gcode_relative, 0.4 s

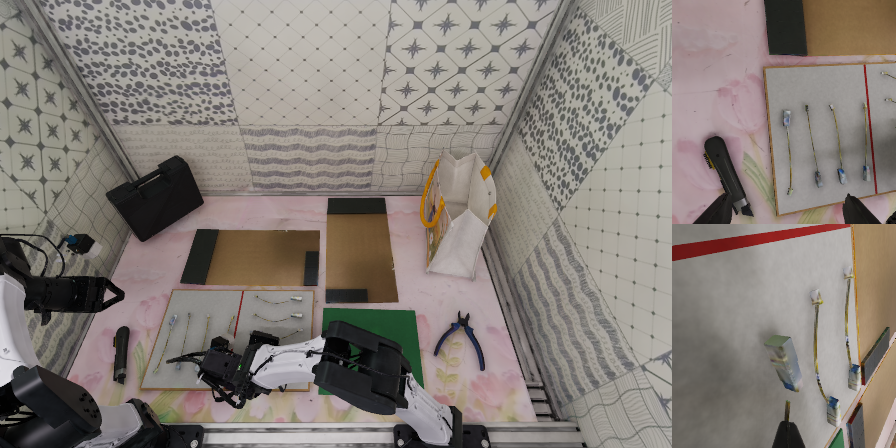R 216 86 38, 73 -1 -68, 66 -23 71, 0. L 236 400 229, 42 -25 -87, -11 -97 22, 63. Camera -116 -79 896, 63 0 -77, 0 -100 0

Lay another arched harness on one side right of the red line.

T1 G91 G1 X-0.4 Y0.1 Z-5.5 A-0.5 B0.1 C-0.1 S0.0
T2 G91 G1 X0.0 Y0.0 Z0.0 A0.0 B0.0 C0.0 S62.4
